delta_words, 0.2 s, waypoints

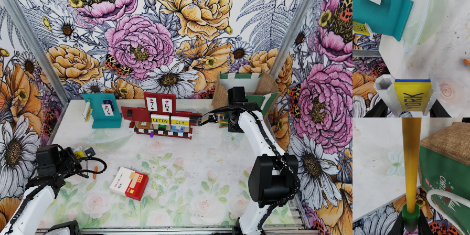R 272 705 568, 26 84 47, 10 -51 86, 18. L -422 761 436, -9 62 78, 41 74 -54, 54. Camera 885, 1 76 65, 100 -1 0

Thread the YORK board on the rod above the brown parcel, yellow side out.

R right 0 close 14 L right 12 up 63 away 78 tipaway 13 ccw 1 tipleft 15 close 10
